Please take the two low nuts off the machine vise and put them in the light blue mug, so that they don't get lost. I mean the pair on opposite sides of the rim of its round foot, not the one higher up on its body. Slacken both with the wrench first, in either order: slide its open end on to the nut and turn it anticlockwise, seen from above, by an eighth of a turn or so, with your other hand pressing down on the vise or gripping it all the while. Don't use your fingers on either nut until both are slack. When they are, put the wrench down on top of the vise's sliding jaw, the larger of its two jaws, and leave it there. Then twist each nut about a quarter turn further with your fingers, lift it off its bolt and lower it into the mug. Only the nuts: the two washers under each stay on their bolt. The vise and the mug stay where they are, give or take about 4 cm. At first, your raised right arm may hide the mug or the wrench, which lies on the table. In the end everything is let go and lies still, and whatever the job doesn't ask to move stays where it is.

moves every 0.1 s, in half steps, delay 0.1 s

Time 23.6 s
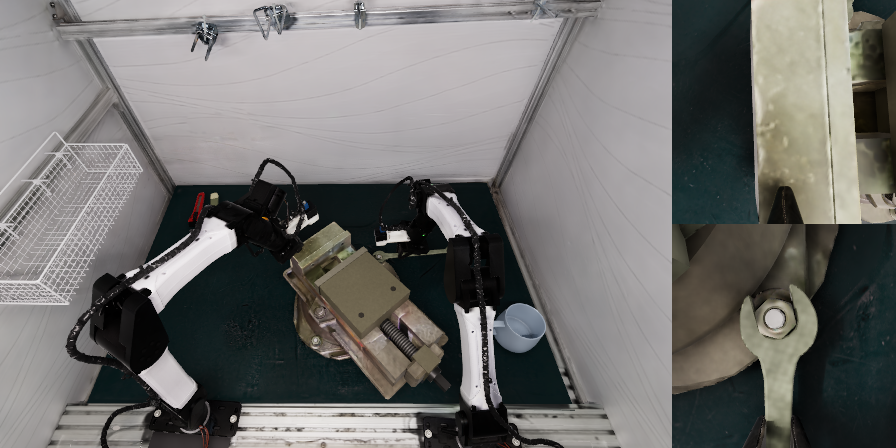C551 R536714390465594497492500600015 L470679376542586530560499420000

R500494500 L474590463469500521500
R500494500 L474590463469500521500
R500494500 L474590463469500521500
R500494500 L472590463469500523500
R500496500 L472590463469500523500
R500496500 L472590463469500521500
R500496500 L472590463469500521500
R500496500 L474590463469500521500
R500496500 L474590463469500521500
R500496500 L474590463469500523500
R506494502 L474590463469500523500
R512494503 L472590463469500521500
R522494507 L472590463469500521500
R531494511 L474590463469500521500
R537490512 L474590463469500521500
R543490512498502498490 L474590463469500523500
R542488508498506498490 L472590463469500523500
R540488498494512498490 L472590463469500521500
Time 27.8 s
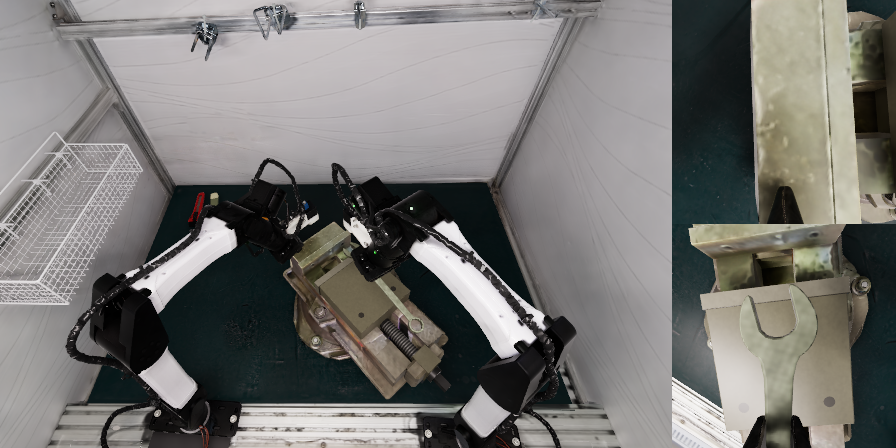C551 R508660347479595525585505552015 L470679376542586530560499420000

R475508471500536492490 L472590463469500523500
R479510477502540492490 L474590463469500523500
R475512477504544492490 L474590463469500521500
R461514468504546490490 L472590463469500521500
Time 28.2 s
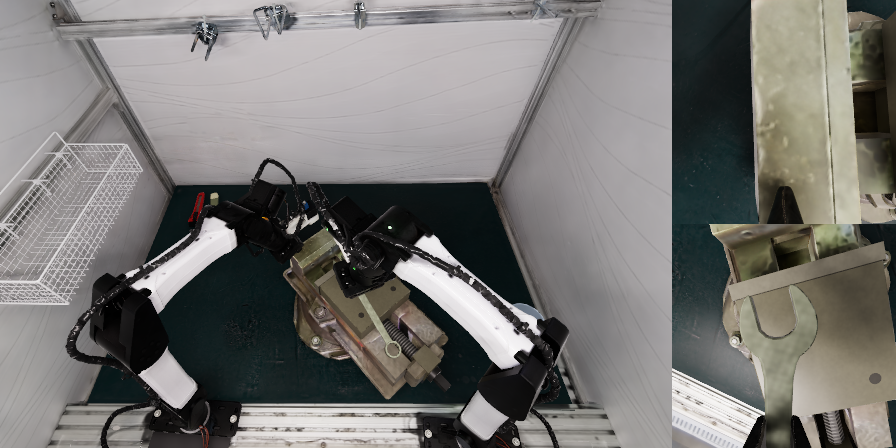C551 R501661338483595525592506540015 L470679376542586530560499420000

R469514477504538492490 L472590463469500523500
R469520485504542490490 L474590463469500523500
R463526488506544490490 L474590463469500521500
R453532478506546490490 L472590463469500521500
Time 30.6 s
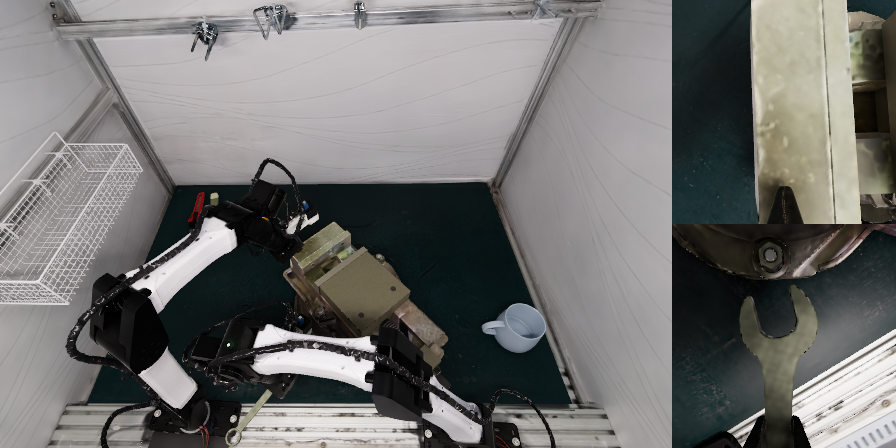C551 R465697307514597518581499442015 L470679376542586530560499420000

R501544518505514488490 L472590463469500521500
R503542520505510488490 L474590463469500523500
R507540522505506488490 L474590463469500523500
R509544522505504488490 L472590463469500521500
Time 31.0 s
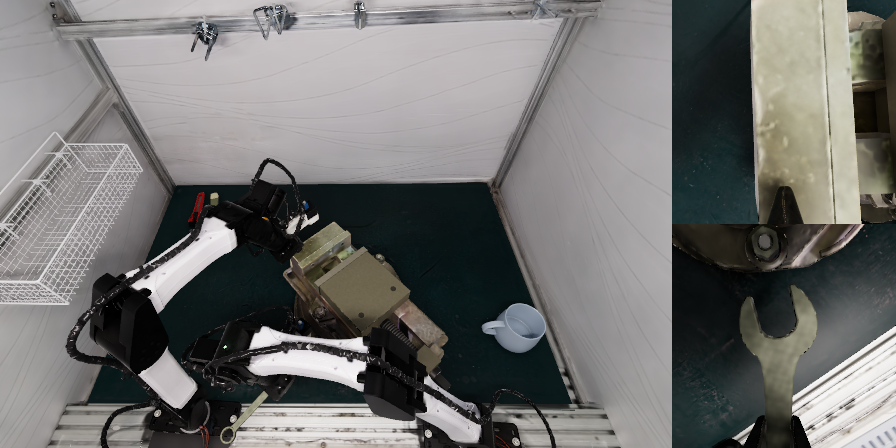C551 R464700307515598517578499437015 L470679376542586530560499420000

R511548522505502486490 L472590463469500521500
R515548521505502484490 L472590463469500523500
R515542519505502484490 L474590463469500523500
R517538519505502484490 L474590463469500521500
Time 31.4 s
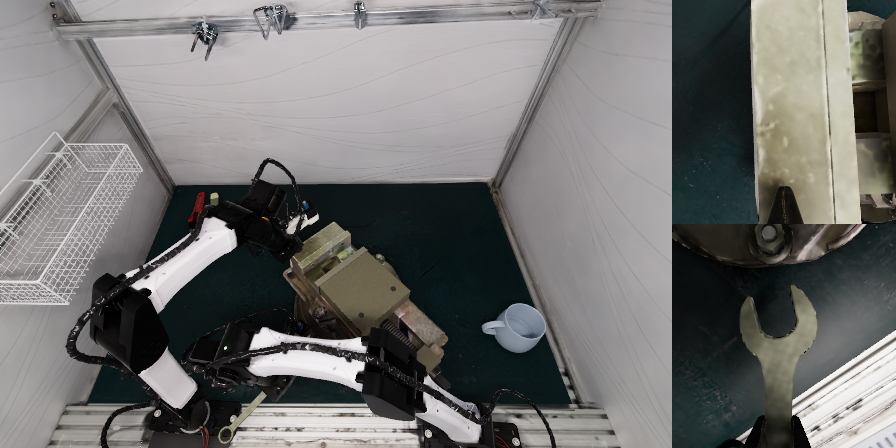C551 R462702307513598517577501437015 L470679376542586530560499420000

R519538519505502482490 L472590463469500521500
R521538519505502482490 L472590463469500521500
R521536519505502482490 L474590463469500523500
R519530517505500484490 L474590463469500523500
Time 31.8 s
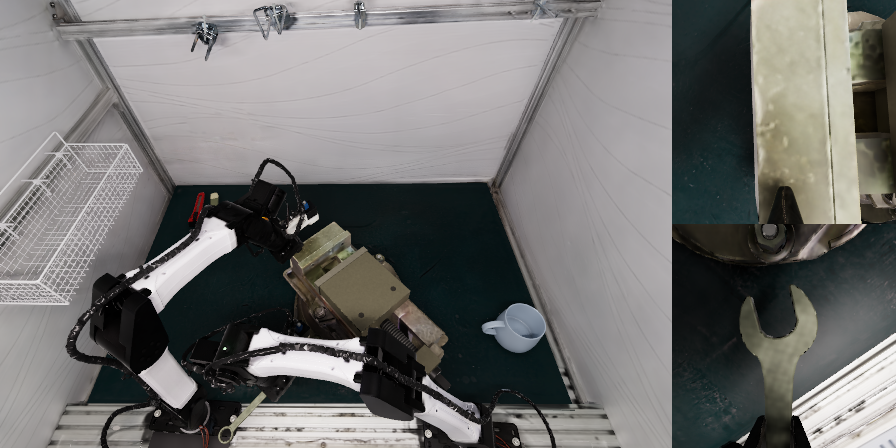C551 R462703307514598517577499436015 L470679376542586530560499420000

R517516517505500488490 L472590463469500521500
R515502513506500492490 L472590463469500521500
R510496508504500496490 L474590463471500521500
R506496504 L474590463471500521500
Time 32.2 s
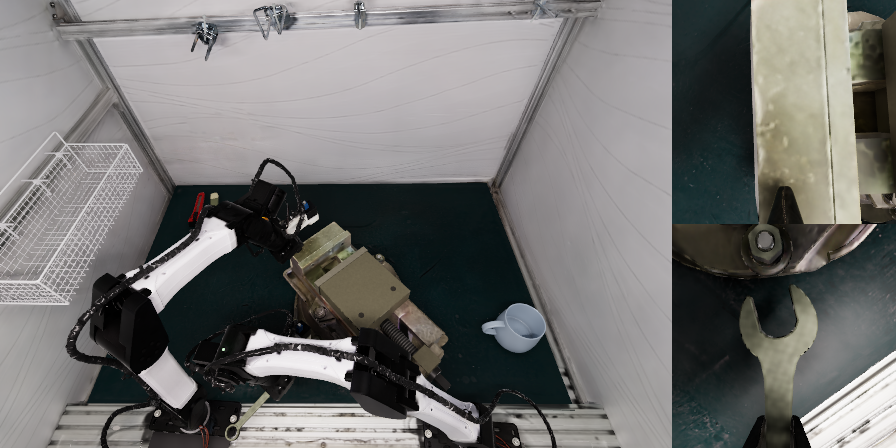C551 R464707309520596518577497436015 L470679376542586530560499420000

R504496500 L474590463469500523500
L472592461469500523500
L472590463469500523500
L472590463469500521500
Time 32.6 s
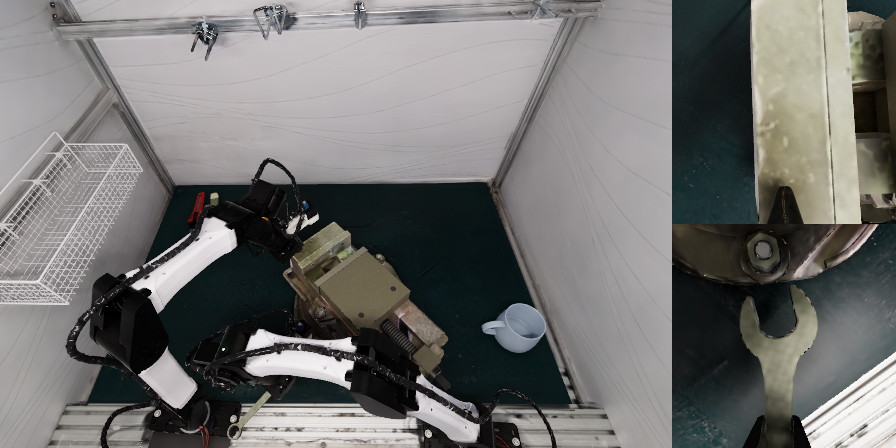C551 R465707309521596519577496436015 L470679376542586530560499420000

L472590463469500521500
L472590463469500523500
R490506504496502506490 L474590463469500523500
R482516509494506510490 L474590463469500521500
R480516509495506512490 L472590463469500521500
R484520505494504508490 L474590463469500521500
R488522499494502506490 L472590463469500523500
R490520494494500504490 L474590463469500521500
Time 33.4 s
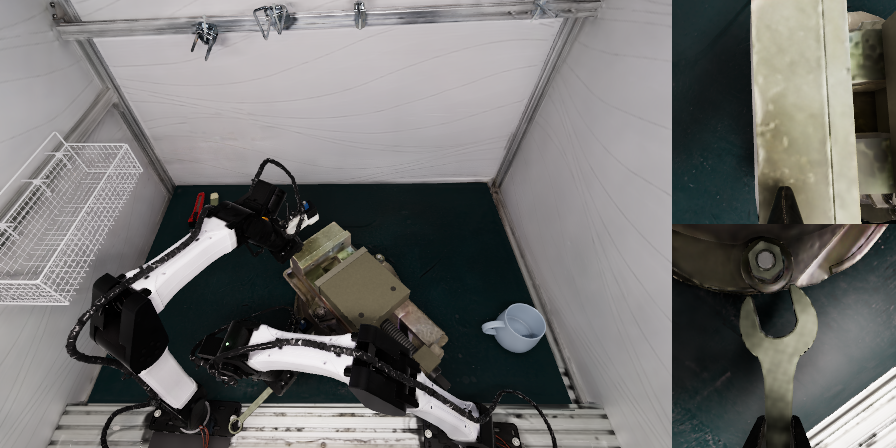C551 R465709311520596518575496434015 L470679376542586530560499420000

R494520496494502504490 L472590463469500521500
R494516500494502504490 L474590463469500521500
R494514500494502504490 L474590463469500523500
R492508504496504504490 L474590463469500523500
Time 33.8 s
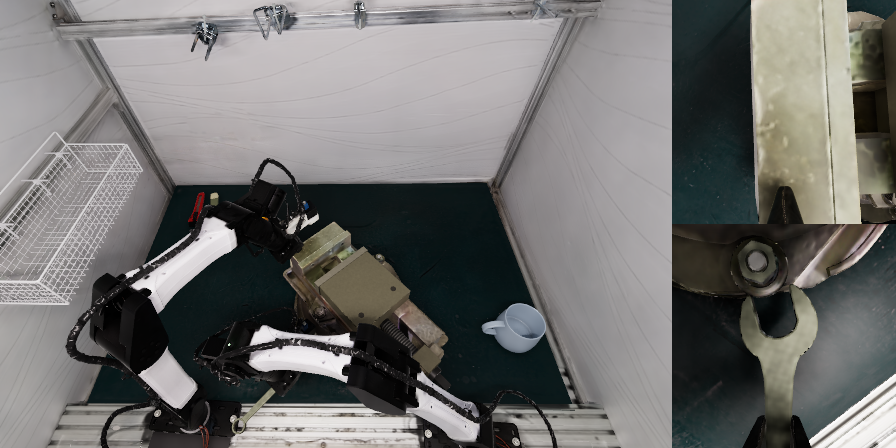C551 R467711312522596517574495433015 L470679376542586530560499420000

R490506504496504506490 L472590463469500523500
R490506506496504506490 L472590463469500521500
R492506506496504506490 L472590463469500521500
R490506502496502504490 L474590463469500523500
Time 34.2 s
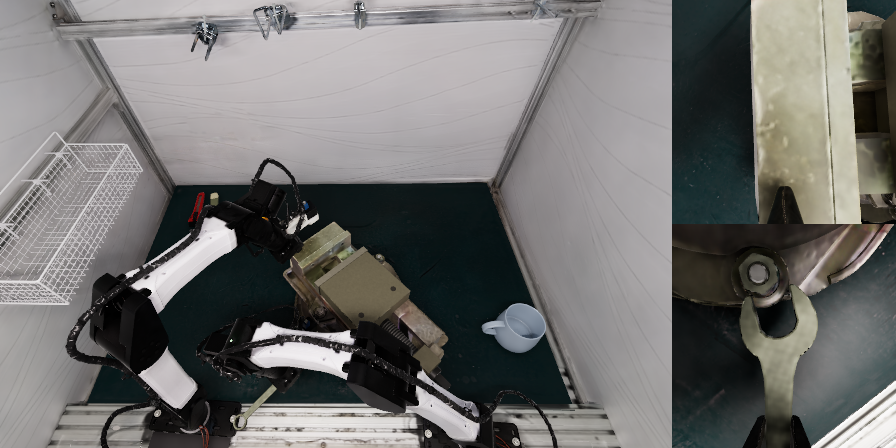C551 R467711313522596517573495432015 L470679376542586530560499420000

R490506498496502504490 L474590463469500523500
R488504497496500506490 L472590463469500521500
R488504497496500506490 L472590463469500521500
R488504497496500506490 L472590463469500523500
R488504497496500506490 L474590463469500523500
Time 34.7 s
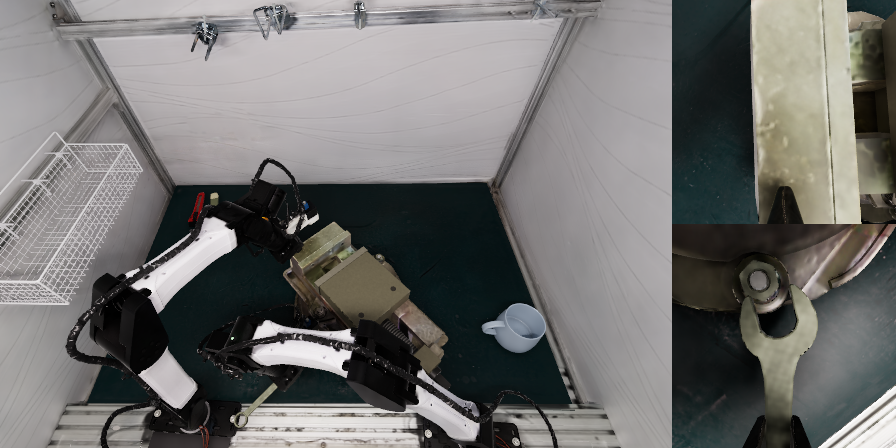C551 R467711314522596516573495432015 L470679376542586530560499420000

R490504496496500504490 L474590463469500521500
R492502496 L472590463469500521500
R494502498 L472590463469500523500
R496502500 L474590463469500523500
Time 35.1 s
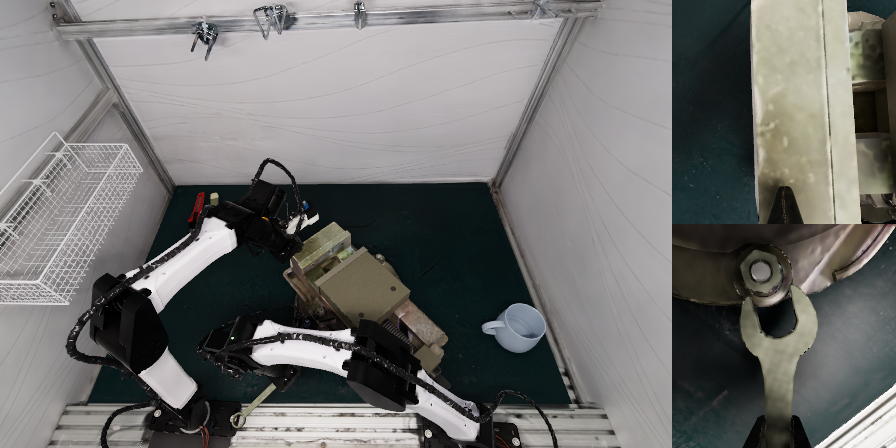C551 R466712313521597515573495432015 L470679376542586530560499420000

R496500500 L474590463469500521500
L472590463469500521500
L472590463469500521500
R498502504 L474590463469500523500
R498502506500502500490 L474590463469500523500
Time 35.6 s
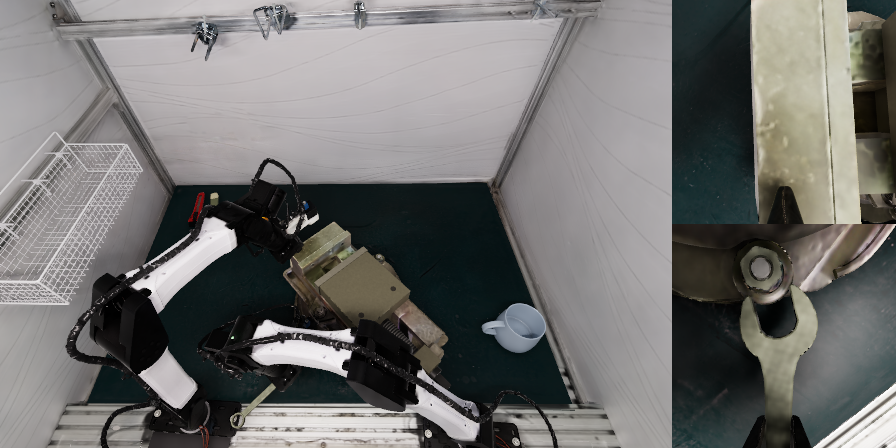C551 R466712313520597514573495432015 L470679376542586530560499420000

R500502508 L472590463469500521500
R500500510 L474590463469500521500
R500500508 L474590463469500523500
R500500508 L474590463469500523500
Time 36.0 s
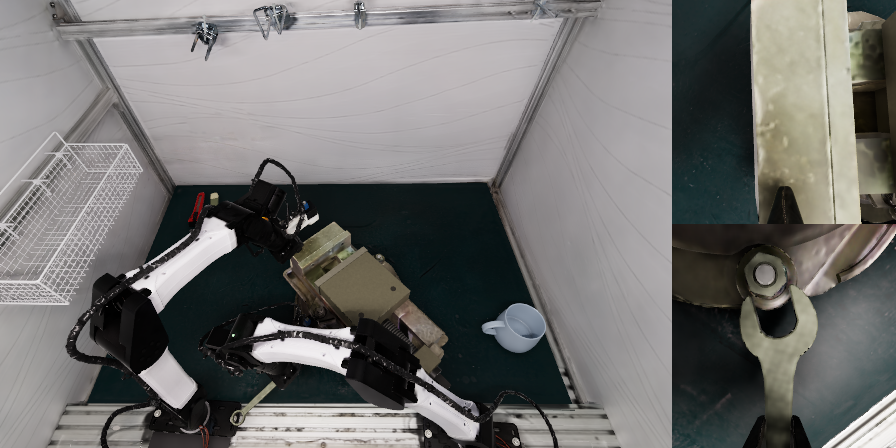C551 R466712314521597514572495431015 L470679376542586530560499420000

R500500508 L472590463471500521500
R502500508 L472590463469500521500
R502500510 L474590463469500521500
R505500514 L472590463469500523500
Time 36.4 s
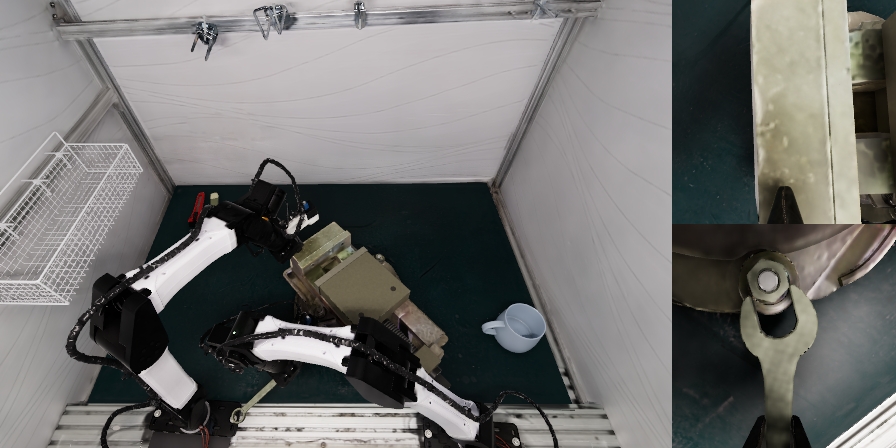C551 R466712315520597514572495430015 L470679376542586530560499420000

R507500518 L474590463469500523500
R507500518 L472590463469500523500
R509500518 L472590463469500521500
R511500518 L474590463469500521500
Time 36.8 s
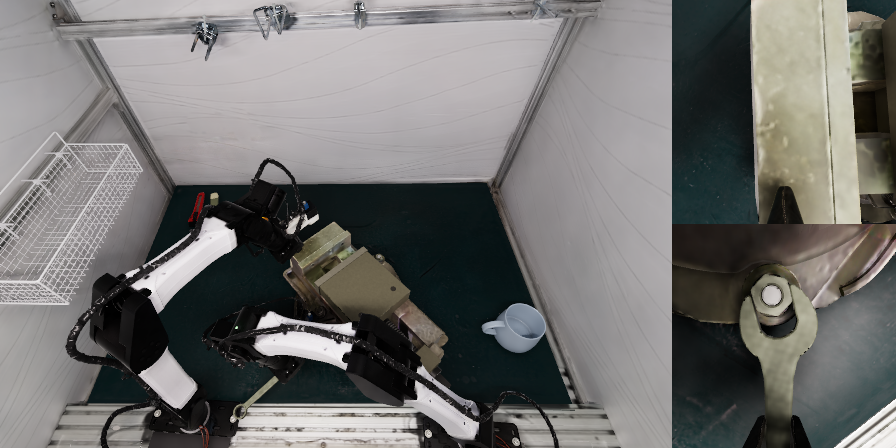C551 R467712317521597513571494430015 L470679376542586530560499420000

R509502514 L472590463469500523500
R506498510 L474590463469500523500
R504494506 L472590463469500521500
R502494504 L474590463469500521500
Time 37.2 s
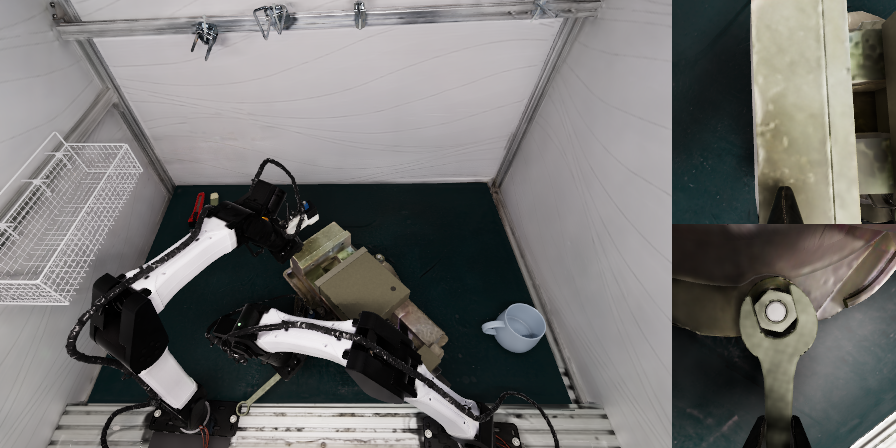C551 R468713318521597512571493430015 L470679376542586530560499420000

R502494504 L472590463469500521500
R504494504 L474590463469500523500
R502492504 L474590463469500523500
R500492502 L472590463469500521500
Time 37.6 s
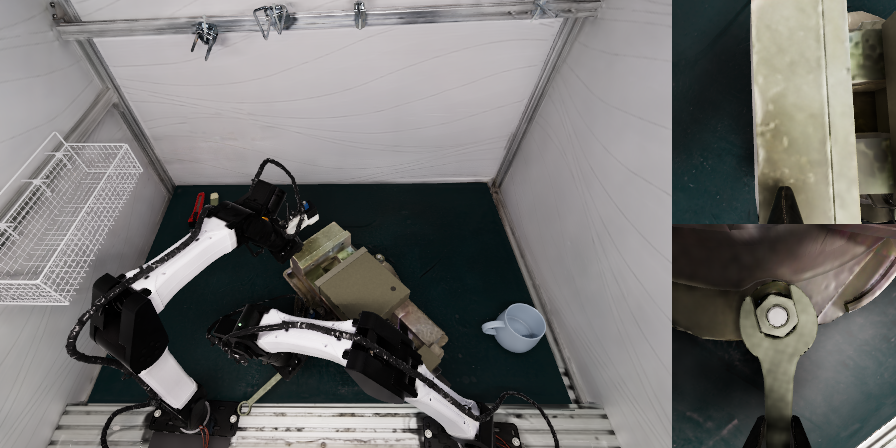C551 R469713319522597514572494431015 L470679376542586530560499420000

R500492500 L472590463469500521500
R500492500 L474590463469500521500
R500492500 L474590463469500523500
R500492500 L474590463469500523500
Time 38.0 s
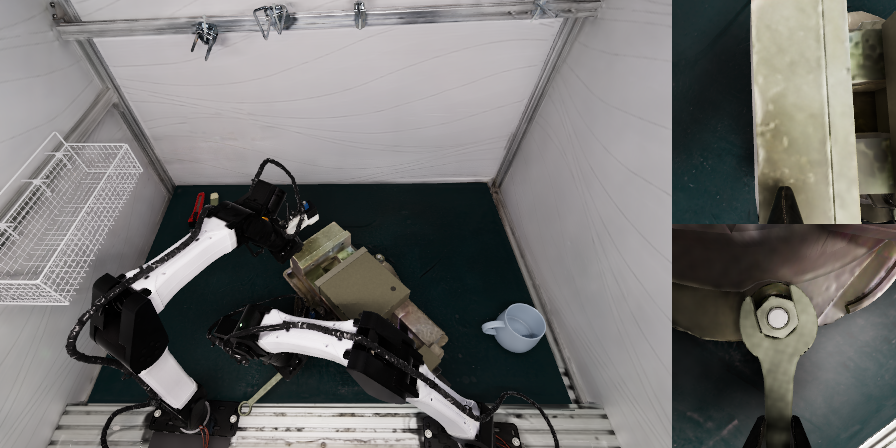C551 R469713319521597514572494431015 L470679376542586530560499420000

R500492500 L472590463469500521500
R500494500 L472590463471500521500
R500496500 L474590463469500523500
L474590463469500523500
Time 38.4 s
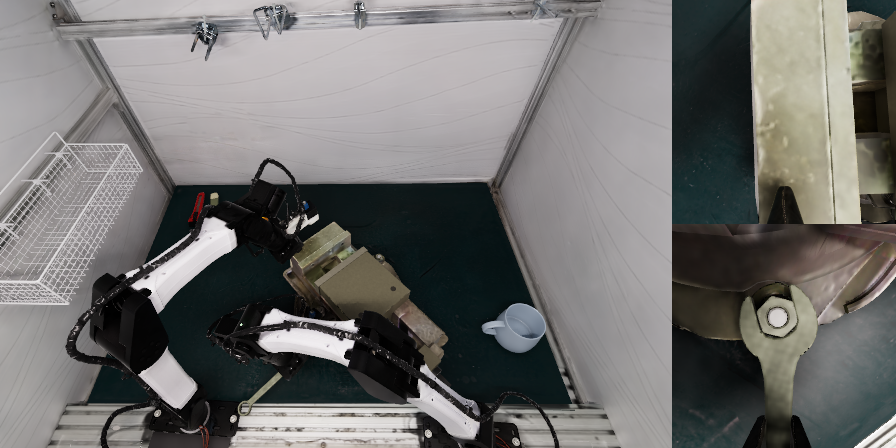C551 R469713319521597514572495431015 L470679376542586530560499420000

L472590463469500523500
L474590463469500521500
R496500502502492500490 L472590463469500521500
R494500502506482502490 L472590463469500523500
R500500498506470502490 L474590463469500523500
R504500496506460502490 L474590463469500521500
R508500498506452502490 L472590463471500521500
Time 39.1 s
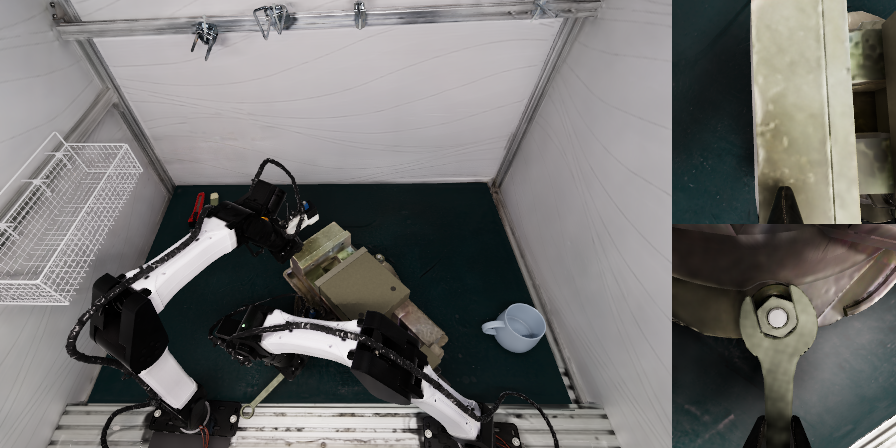C551 R469712318519597515577495436015 L470679376542586530560499420000

R510502498506448502490 L472590463469500523500
R512504497508446500490 L474590463469500523500
R516504497508440498490 L472590463469500523500
R518504497508436494490 L472590463469500521500
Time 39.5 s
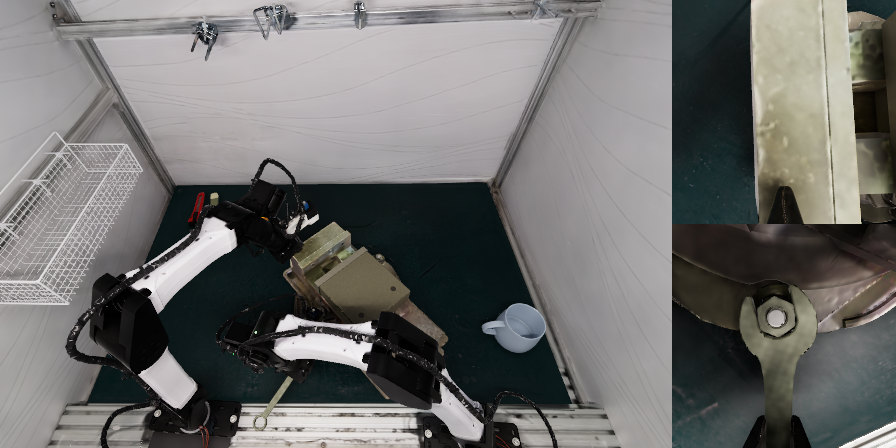C551 R472712317512598518587498451015 L470679376542586530560499420000

R520504497508432494490 L472590463469500521500
R522504499508432492490 L472590463469500523500
R522504501508438494490 L474590463469500523500
R514504503506454494490 L474590463469500521500
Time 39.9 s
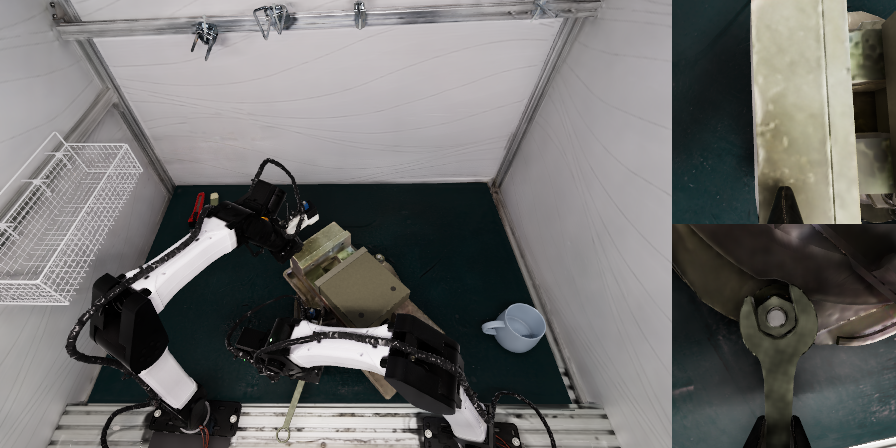C551 R475712315507597522597498476015 L470679376542586530560499420000

R510504506506464496490 L472590463469500521500
R508506506506472496490 L474590463469500523500
R512508503504474498490 L474590463469500523500
R506506504504480498490 L472590463469500521500
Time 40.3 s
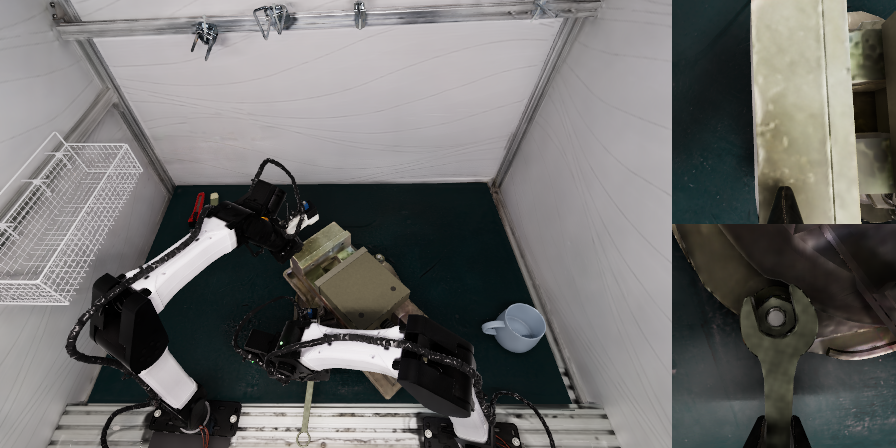C551 R477712315505597523600496493015 L470679376542586530560499420000

R504506504504484500490 L474590463469500521500
R504506504504486498490 L474590463469500523500
R504508504504490498490 L474590463469500521500
R500506504504494500490 L474590463469500521500
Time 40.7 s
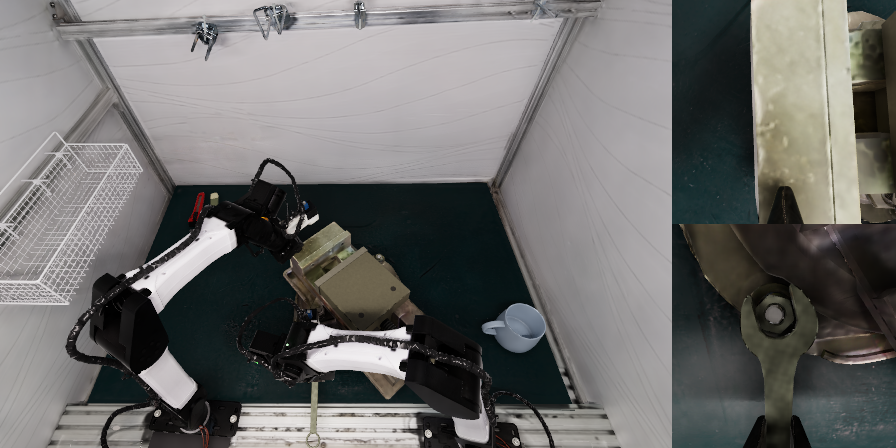C551 R479712314503597524600496502015 L470679376542586530560499420000

R498506504 L472590463469500523500
R498506504 L472590463469500523500
R498506506 L472590463471500521500
R498506504 L474590463469500521500
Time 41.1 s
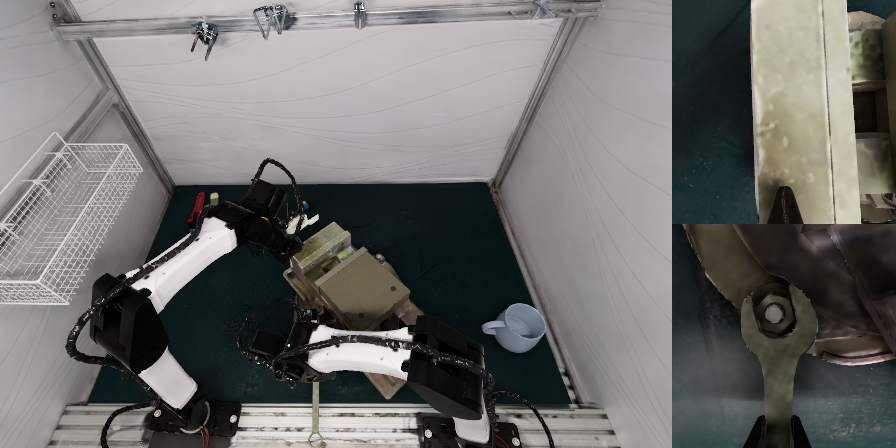C551 R479712314503597525600496504015 L470679376542586530560499420000

R498506504 L474590463469500523500
R498504502 L472590463469500523500
R498504502 L472590463469500523500
R498504500 L472590463469500523500
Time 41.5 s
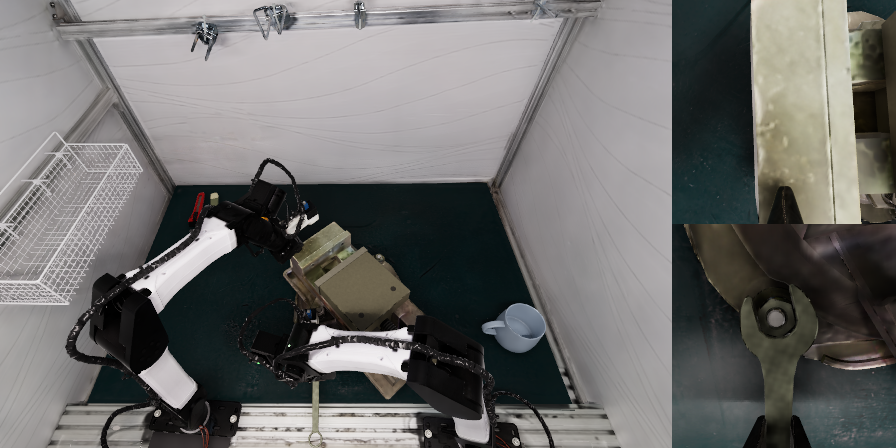C551 R479712315502597526600496504015 L470679376542586530560499420000

R500504500 L472590463469500521500
L474590463469500521500
L472590463469500523500
L474590463469500523500
L474590463469500521500
L472590463471500523500
L472590463469500523500
L472590463469500521500
L474590463469500521500
L474590463469500523500
L474590463469500523500
L472590463469500523500
L472590463469500521500
L474590463469500521500
L474590463469500523500
R502502494 L474590463469500523500
R503502488 L472590463471500521500
R507502480 L472590463471500521500
R511498471 L472590463469500523500
R512492465 L472590463469500523500
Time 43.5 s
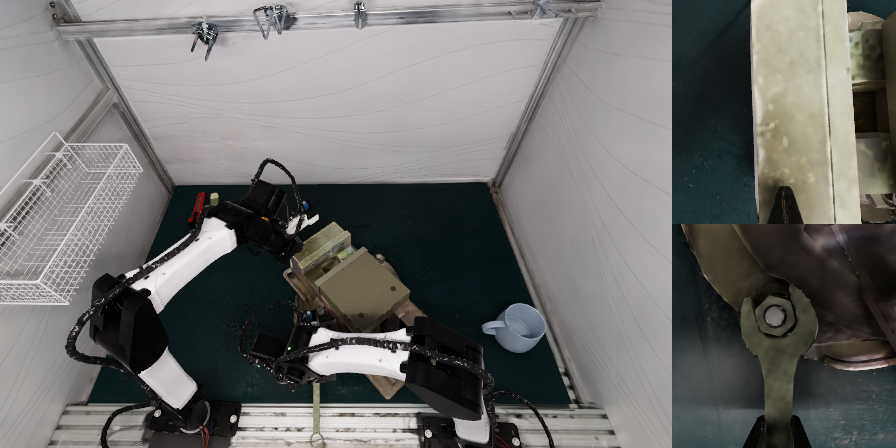C551 R479713314503596527600495505015 L470679376542586530560499420000

R512482463 L472590463469500523500
R512468463494504502490 L483564475477502515500
R512456465494504502490 L493538484486502509500
R509434474494504504490 L504512494494504502500
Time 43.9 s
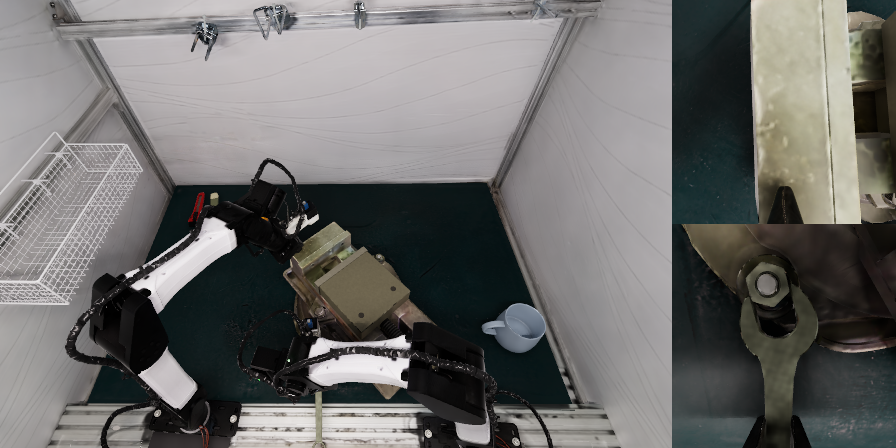C551 R481714310505596528600493505015 L470679376542586530560499420000

R505412478494502506490 L510490502500504496500
R498392492496498508490 L510476502
R498382502498492510490 L510464502
R502382508500488508490 L508456500
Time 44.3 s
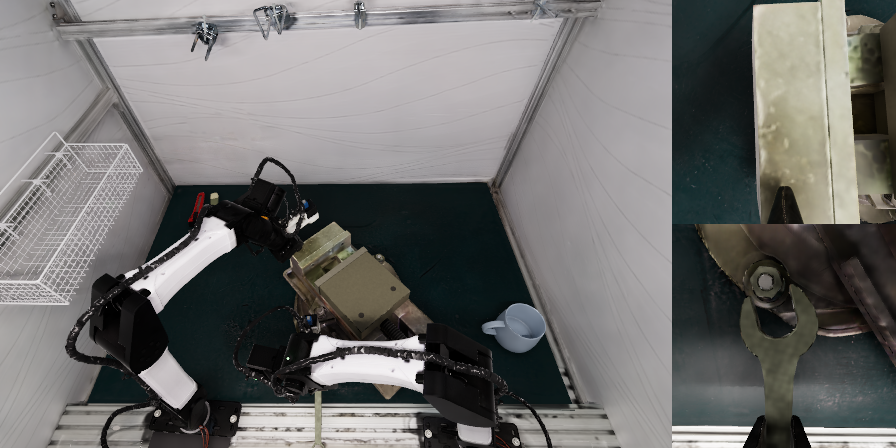C551 R480704310503596528600495505015 L471677377542585531560500420000

R510410504500488504490 L506474494494504500500
R515412513500484502490 L488488491492498500500
R517408523502480502490 L474494491490492502500
R513394533504476506490 L464490494492488500500
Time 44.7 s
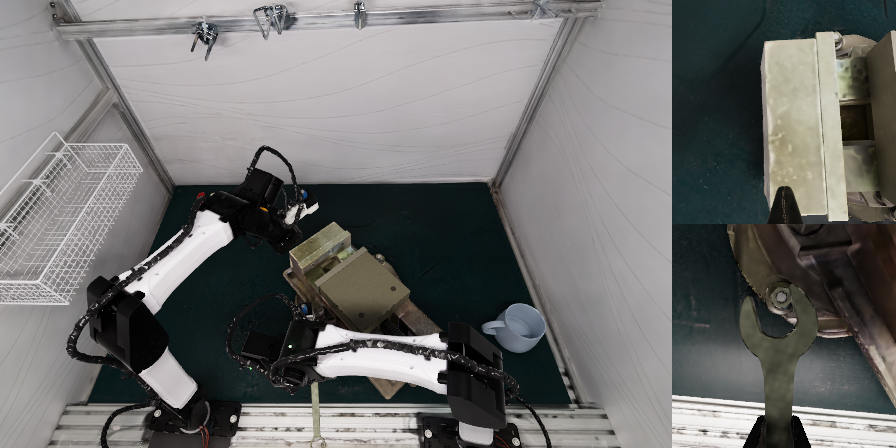C551 R479693311500596530599497511015 L471671378543584533560500420000

R511406526504478508490 L466486498494488500500
R517410529506476508490 L456478502498482498536
R524416537504474506490 L444472502500478496536
R526410551506472508490 L432468505502472496524
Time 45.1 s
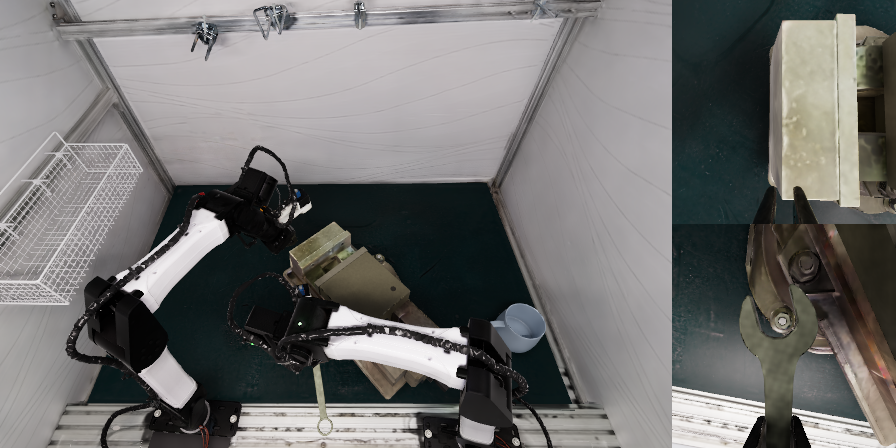C551 R480683317495595532598498520015 L466671379541585533565498424023

R520420537504478510490 L442478501500478498500
R524428539502476510490 L444492496498476498500
R528440545500474508490 L440504497496476500500
R533444559500472508490 L428506499498470500500
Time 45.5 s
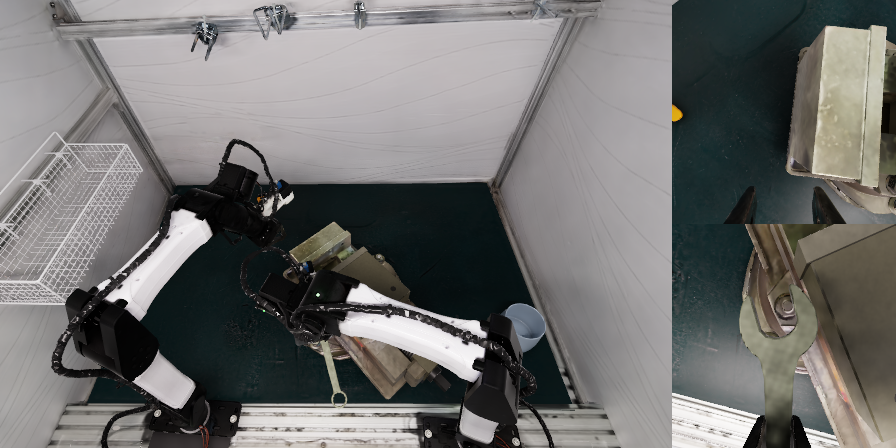C551 R484675326493593535596497528015 L458666380539583540573498432036

R524448545500478510490 L444498502500476498500
R522450541501476512490 L452494502502478498500
R522456543499474512490 L456494506504480498500
R526458553499472514490 L448498506504476498500
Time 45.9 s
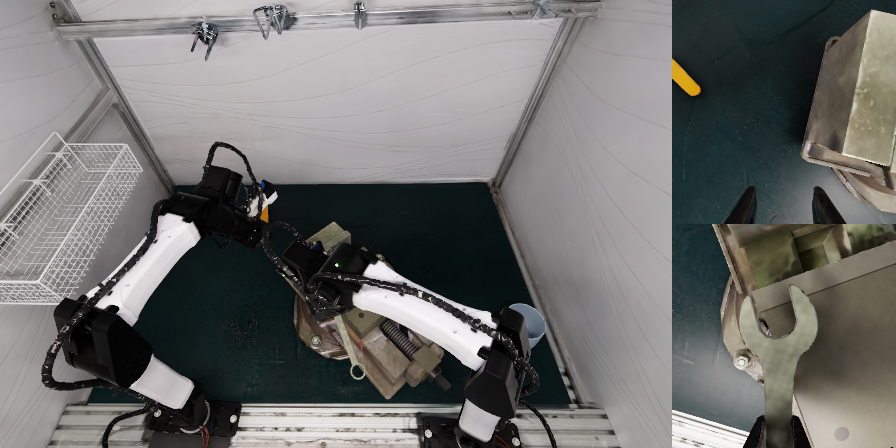C551 R490673337493594534594494535015 L449667381534584543581498441036

R518458545501478514490 L458498504504480498500
R512462544503478516490 L464496506504484498500
R510468548503476516490 L468494505504486498500
R517476559501476516490 L462496506504484500500
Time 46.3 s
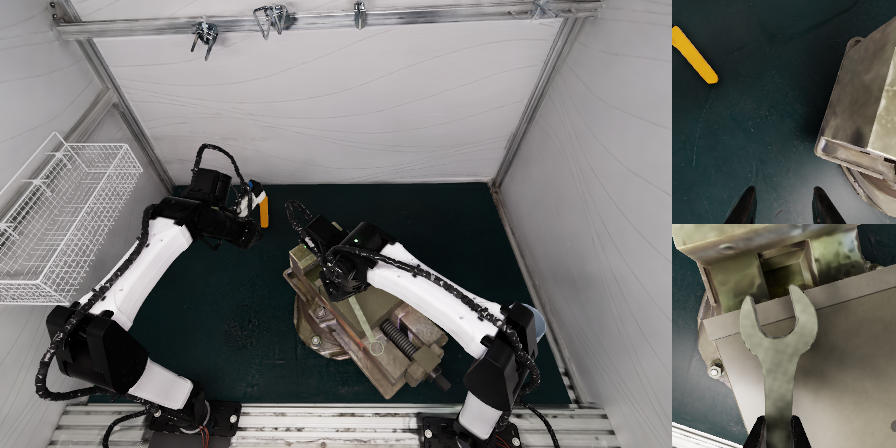C551 R497673346492594532591494540015 L443667382531583547586498448036

R510476550503482516490 L470498503502486500500
R502488544503480516490 L474498501502488500500
R492498536503480514490 L478498501502490500500
R492508536501482514490 L476498501504490500500
